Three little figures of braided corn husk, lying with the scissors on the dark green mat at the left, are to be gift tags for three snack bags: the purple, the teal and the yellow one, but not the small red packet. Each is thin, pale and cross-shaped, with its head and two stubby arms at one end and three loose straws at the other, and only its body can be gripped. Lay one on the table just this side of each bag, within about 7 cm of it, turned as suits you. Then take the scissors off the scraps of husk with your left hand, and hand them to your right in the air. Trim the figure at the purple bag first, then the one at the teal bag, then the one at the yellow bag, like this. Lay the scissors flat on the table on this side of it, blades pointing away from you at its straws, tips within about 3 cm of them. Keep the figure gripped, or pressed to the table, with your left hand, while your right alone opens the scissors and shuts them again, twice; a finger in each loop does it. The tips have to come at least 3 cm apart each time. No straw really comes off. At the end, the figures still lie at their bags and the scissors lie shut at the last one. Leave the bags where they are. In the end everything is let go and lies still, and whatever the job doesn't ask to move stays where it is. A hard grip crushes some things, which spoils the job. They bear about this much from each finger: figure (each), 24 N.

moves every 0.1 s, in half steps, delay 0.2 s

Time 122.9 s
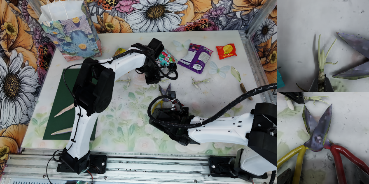C563 R526668318502567574600495502092 L511671353529596504513500401010

hold
hold
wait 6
R501502499500500500460
R501500499500500500460
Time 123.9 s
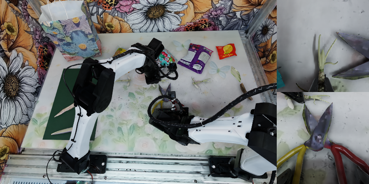C563 R526668318502567574600495502092 L511671353529596504513500401010

R500500500500500500460
R500500500500500500460
R500498500500500500460
R499498501500500500469
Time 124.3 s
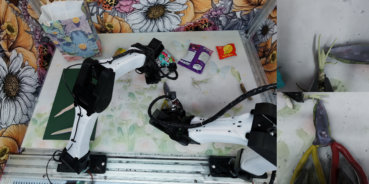C563 R526668318502567574600495502038 L511671353529596504513500401010

R497498500500498500469
R499498501500500500469
R499500501
R497498500
R497498500
R497498500
R497500503500490500514
R496498507500480500512
R496498510500482500510
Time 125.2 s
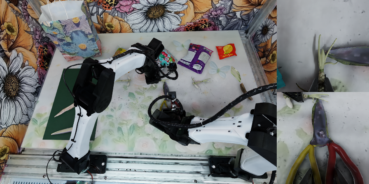C563 R526668318502567574600495502032 L511671353529596504513500401010

R494498511499486501500
R493498507499490501540
R494498503500492503540
R496500498500494503532
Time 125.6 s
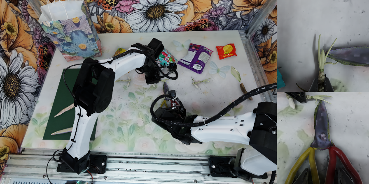C563 R526669320498567574600494507051 L511671353529596504513500401010

R497500497500494500512
R497500497500496500506
hold
hold
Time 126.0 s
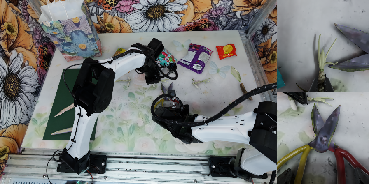C563 R526668320497567574599495509091 L511671353529596504513500401010

hold
hold
hold
hold
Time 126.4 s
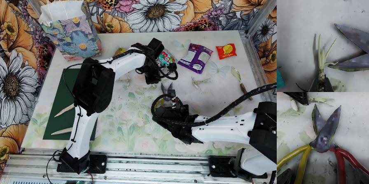C563 R526668320496567575599495509091 L511671353529596504513500401010

hold
hold
R501500499500500500460
R501500499500500500460
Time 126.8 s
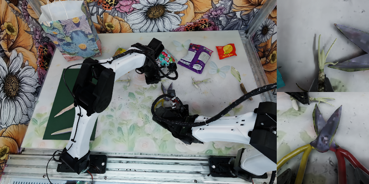C563 R526668320496567574599495510092 L511671353529596504513500401010

R504500499500500500466
R504498502501502499486
R504498502501502499493
hold
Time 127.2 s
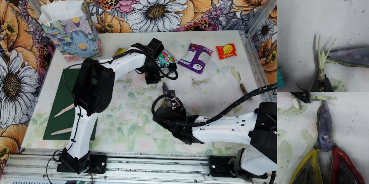C563 R526669320495568574599496511044 L511671353529596504513500401010

R503498503
R503498503
R503500494
R503502486
R505504485
R506504480
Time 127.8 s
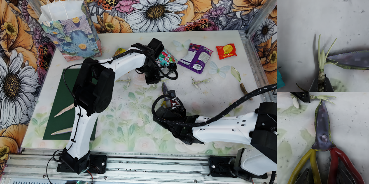C563 R526669319495567574599495511040 L511671353529596504513500401010

R505504479
R506504480
R504500490
R503498497
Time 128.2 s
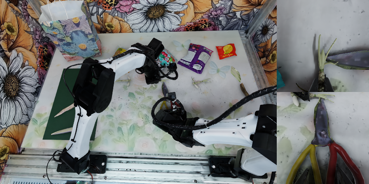C563 R526669317496567574599495510040 L511671353529596504513500401010

hold
hold
hold
hold
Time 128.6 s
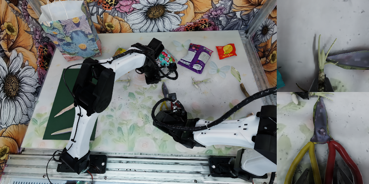C563 R527669317496567574599494510040 L511671353529596504513500401010

R499498501499500501460
R499498501499500501460
R496498501500500503471
R494498500500500503471
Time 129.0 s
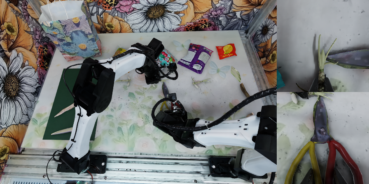C563 R527669316497567574599494510029 L511671353529596504513500401010

R494498500500500503471
R496498501 L500500500500500500524
R496498501 L500500500500500500524
R496486496 L500486500500500500513
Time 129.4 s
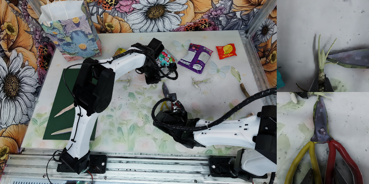C563 R527669316497567574599494510029 L511671353529596504513500401016

R497474489 L500472500
R489438480500498503490 L497444503
R477402473503496503490 L496418510503502497500
R451412464504496504490 L487412518504504496500
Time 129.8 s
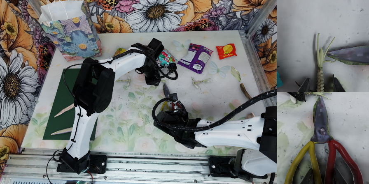C563 R528667315497568573599493510029 L510670352528596502513499401034

R442442456504496502490 L473418523504506496500
R452482455502500493490 L464436523503506497500
R446498455503500492490 L458454523503506497500
R446500461507504493490 L453464520503508497500
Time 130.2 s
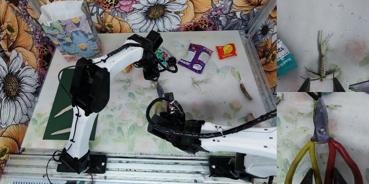C563 R519655308490568572599499515029 L508661355529596502512499401034

R446498463509504495490 L453466520503508497500
R438496473510504496490 L449468524506508497500
R434494483511504497490 L447470526506508497500
R432494490511504497490 L451472524506508497500
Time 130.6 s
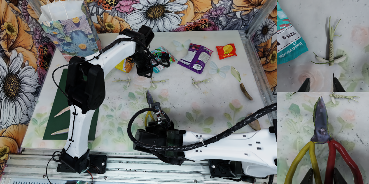C563 R508656299489570570598497519029 L500659358529596501510498401034

R433496511511502497490 L450476517506508497500
R431496530511502497490 L450478509506508497500
R440498541510500496490 L456478503506508497500
R437498549511498495490 L452482496504508496500
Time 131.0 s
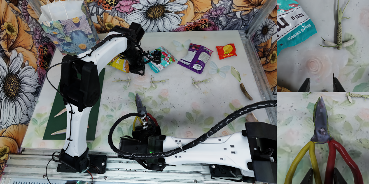C563 R495656296488570570598498519029 L492658361529596500508498400034

R436500558510498493490 L451486495504508496500
R434502558509498495490 L446490490503508497500
R438506554509496495490 L449490493506508497500
R451512547507496493490 L458492493507508496500
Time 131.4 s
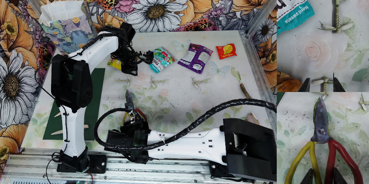C563 R486655301487569571598498519029 L485657360529596499506497400034

R457518541506496494490 L462494492507508496500
R461524537504496496490 L469498496507508496500
R467526535506496497490 L473502498507506496500
R470526532504496499490 L479506501507506496500
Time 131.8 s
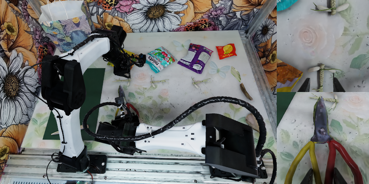C563 R476657308487568572598496521029 L476658357529596498504497400034

R472526532 L482510501506506497500
R472524529 L489512505507506496500
R475524529504498502490 L490514507507504496500
R478520524506498503490 L494508506506504497500
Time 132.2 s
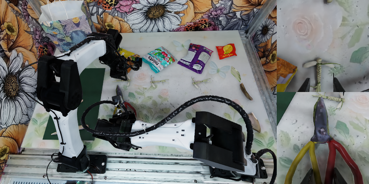C563 R473660311487569571597495522029 L472661355529596498502497400034

R481518524506498503490 L497506508506502497500
R483516522507498502490 L498504510506502497500
R484520524 L498510507
R484524524 L497508506
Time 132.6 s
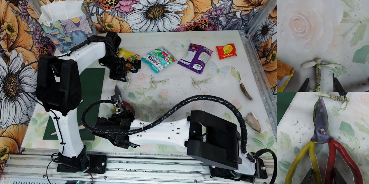C563 R472663312486569571597495523029 L472663355530595498500498400034

R484524524 L497504506
R482518525 L497502506
R484510521 L497502506
R485506519 L497502503
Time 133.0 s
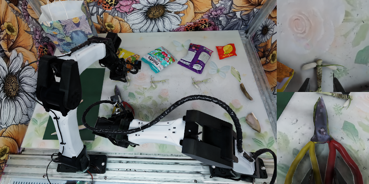C563 R471665313486569571597494524029 L472664355530595499500499400034

R488504517 L497502503
R488506517
R490506515
R490506515
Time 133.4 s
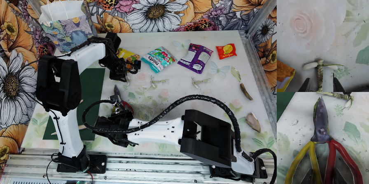C563 R470666314486568572597495524029 L471664356530595499500500400034

R494506514
R497502511
R498498507
R498496504
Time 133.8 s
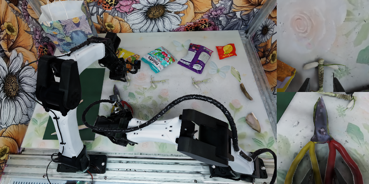C563 R469667315486568572597495524029 L471664356531595500500500400034

R500496503
hold
hold
hold
